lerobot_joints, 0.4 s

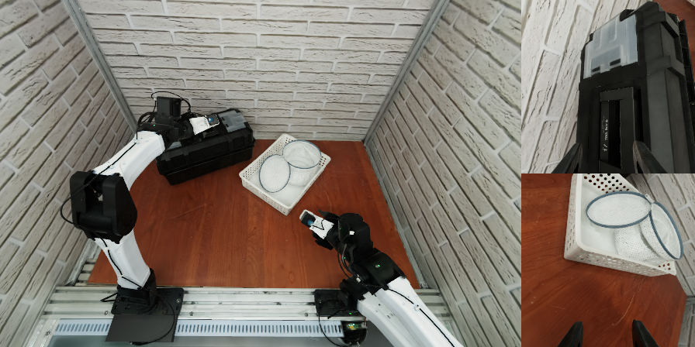R joints 27 24 18 -25 6 -46, 221 -218 150, 81 28 -52, 58 -50 64, 41. L joints -8 106 93 -21 11 64, 533 195 253, 77 -31 -56, -64 -33 -69, 44. Camera -118 -12 816, 62 -2 -79, 0 -100 3
{"right_j1.pos": 26.5, "right_j2.pos": 24.2, "right_j3.pos": 17.8, "right_j4.pos": -24.7, "right_j5.pos": 5.5, "right_j6.pos": -46.1, "right_grip.pos": 45, "left_j1.pos": -7.5, "left_j2.pos": 106.2, "left_j3.pos": 93.1, "left_j4.pos": -21.4, "left_j5.pos": 11.3, "left_j6.pos": 64.5, "left_grip.pos": 48}

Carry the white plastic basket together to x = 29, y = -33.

{"right_j1.pos": 25.6, "right_j2.pos": 33.5, "right_j3.pos": 22.5, "right_j4.pos": -21.6, "right_j5.pos": 8.6, "right_j6.pos": -32.2, "right_grip.pos": 49, "left_j1.pos": -13.1, "left_j2.pos": 106.9, "left_j3.pos": 95.2, "left_j4.pos": -31.1, "left_j5.pos": 8.3, "left_j6.pos": 49.3, "left_grip.pos": 49}
